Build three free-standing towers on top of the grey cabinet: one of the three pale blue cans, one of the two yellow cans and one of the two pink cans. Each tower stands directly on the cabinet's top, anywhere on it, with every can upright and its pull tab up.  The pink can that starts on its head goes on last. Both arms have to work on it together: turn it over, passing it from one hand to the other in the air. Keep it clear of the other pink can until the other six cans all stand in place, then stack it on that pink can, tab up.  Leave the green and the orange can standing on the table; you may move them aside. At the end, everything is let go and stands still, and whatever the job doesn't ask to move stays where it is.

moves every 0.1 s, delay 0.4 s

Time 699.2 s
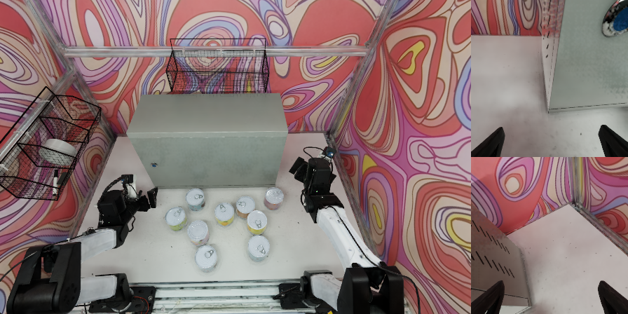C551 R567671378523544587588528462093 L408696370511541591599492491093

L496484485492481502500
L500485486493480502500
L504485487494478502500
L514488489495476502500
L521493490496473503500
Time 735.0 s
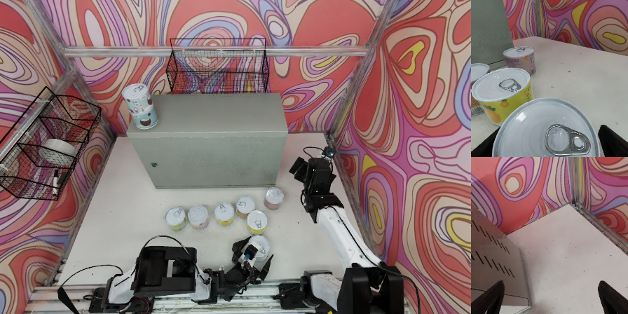C551 R567671378523544587588528462093 L520710317564516575576502435093

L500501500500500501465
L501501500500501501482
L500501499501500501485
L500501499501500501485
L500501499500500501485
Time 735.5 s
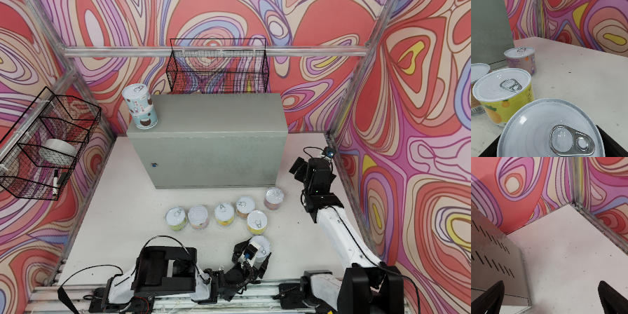C551 R567671378523544587588528462093 L520710317564516575576501435075

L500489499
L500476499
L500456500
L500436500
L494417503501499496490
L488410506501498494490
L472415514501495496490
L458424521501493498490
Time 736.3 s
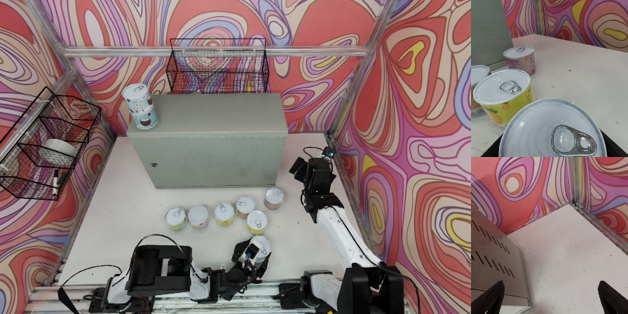C551 R567671378523544587588528462093 L520707317564520575575505434074

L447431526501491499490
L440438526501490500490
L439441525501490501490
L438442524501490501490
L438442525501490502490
